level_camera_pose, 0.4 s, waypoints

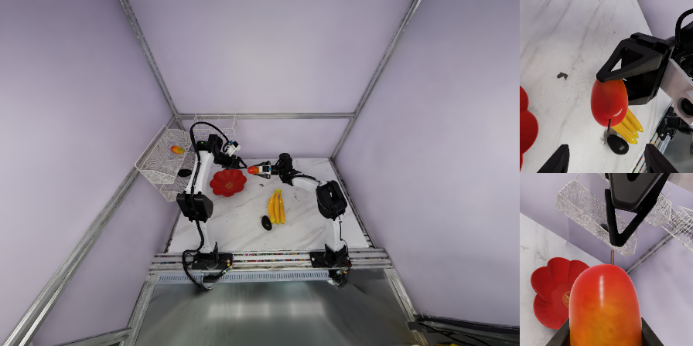R -27 644 560, -99 11 9, 1 -62 78, 45. L -100 586 534, 73 66 19, 65 -58 -48, 57. Camera 872, 0 77 64, 100 0 0
R493661390401511509501438578045 L475646384573566519565442452057

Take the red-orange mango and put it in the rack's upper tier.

R493661390401511509500438579000 L476646384572566521566442452080
